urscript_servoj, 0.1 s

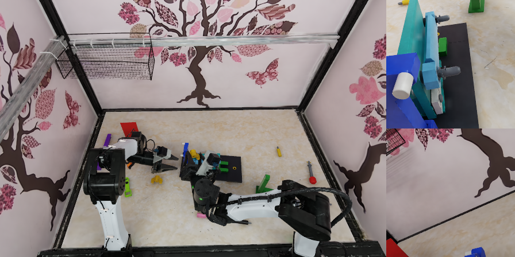R joints 68 105 54 52 61 30, 299 52 223, 99 13 2, 12 -85 -52, 49. L joints -2 117 73 -49 71 103, 345 134 95, -4 -94 -34, -98 11 -17, 35. Camera -126 64 894, 64 -1 -77, -3 -100 0
servoj([1.1883, 1.8242, 0.9376, 0.9136, 1.0604, 0.5273]) # right
rq_move(114) # right
servoj([-0.0408, 2.0389, 1.2736, -0.8585, 1.2380, 1.8033]) # left
rq_move(156) # left

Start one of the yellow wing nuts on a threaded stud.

servoj([1.2355, 1.8666, 0.8916, 0.9820, 1.1309, 0.2829]) # right
rq_move(235) # right
servoj([-0.0426, 2.0604, 1.2659, -0.8873, 1.2388, 1.8074]) # left
